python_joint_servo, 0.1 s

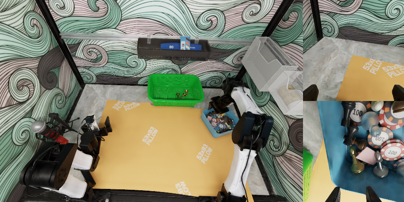R joints -9 130 118 -73 -14 58, 465 -333 91, 12 23 -97, -90 -39 -21, 33. L joints -3 92 9 75 -11 -6, 358 317 120, 98 14 -12, 15 -99 8, 94. Camera -58 18 814, 63 2 -78, 4 -100 1
right.servo_j([-0.154, 2.272, 2.068, -1.270, -0.244, 1.018])
right.gripper.move(0.033)
left.servo_j([-0.051, 1.598, 0.163, 1.317, -0.193, -0.099])
left.gripper.move(0.094)

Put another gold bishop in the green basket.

right.servo_j([-0.143, 2.292, 2.034, -1.254, -0.259, 1.047])
